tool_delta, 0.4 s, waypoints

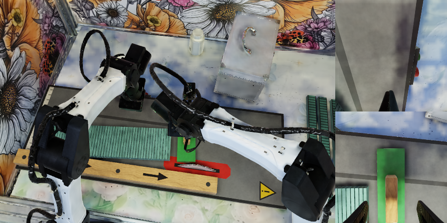R 47 773 340, 4 91 41, 100 -2 -6, 66. L -114 812 441, 4 98 18, 15 -19 97, 0. Camera 896, -2 89 45, 100 2 0

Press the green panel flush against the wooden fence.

R499565460502502502527 L495490495500500500500
